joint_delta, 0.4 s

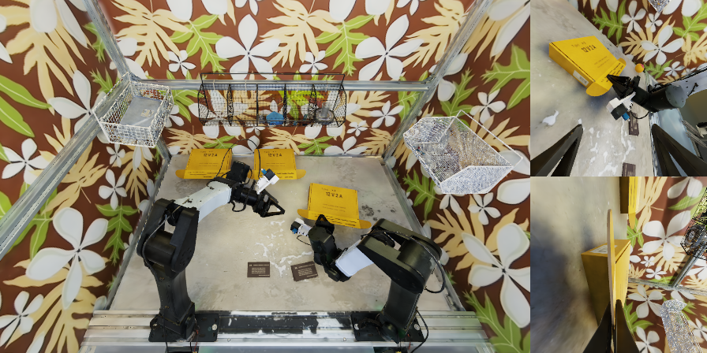R joints 43 110 26 57 52 -68, 348 -164 56, 93 -21 -28, 28 -6 96, 2. L joints -21 111 77 -26 63 16, 344 17 149, -11 -91 -41, -77 -19 61, 91. Camera -50 64 802, 63 0 -77, 0 -100 0

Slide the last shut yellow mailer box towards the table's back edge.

R360547549575346396498 L500500500505500500501
